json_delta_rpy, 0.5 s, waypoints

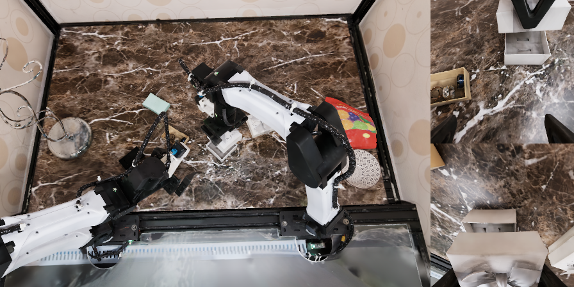R 261 -52 83, -18 0 -98, 64 -76 -12, 76. L 181 78 54, 51 -54 -67, -72 -69 1, 94. Camera 4 -27 811, 30 0 -95, -3 -100 -1

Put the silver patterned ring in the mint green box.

{"right": {"position": {"x": -4.5, "y": 3.1, "z": -5.1}, "rotation": {"roll": -0.3, "pitch": 1.6, "yaw": 1.8}, "grip": 0.77}, "left": {"position": {"x": 8.6, "y": -4.2, "z": 14.1}, "rotation": {"roll": -2.6, "pitch": -2.9, "yaw": 1.2}}}
